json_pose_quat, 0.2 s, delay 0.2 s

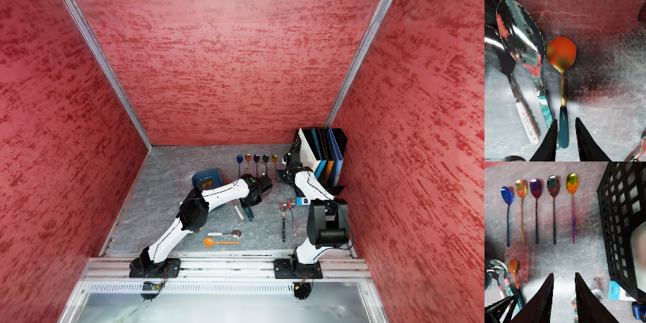R 397 -269 125, 48 12 -87, 0 -99 -14, 29. L 296 -101 40, 18 2 -98, 32 -95 4, 23. Camera -131 -58 901, 64 -1 -77, 0 -100 1
{"right": {"position": [0.397, -0.269, 0.125], "rotation": [0.067, -0.966, 0.019, -0.247], "gripper": 0.029}, "left": {"position": [0.296, -0.101, 0.040], "rotation": [0.006, 0.983, 0.162, 0.092], "gripper": 0.023}}

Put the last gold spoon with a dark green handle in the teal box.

{"right": {"position": [0.397, -0.270, 0.125]}, "left": {"position": [0.293, -0.099, 0.016], "rotation": [-0.013, 0.984, 0.156, 0.085], "gripper": 0.022}}
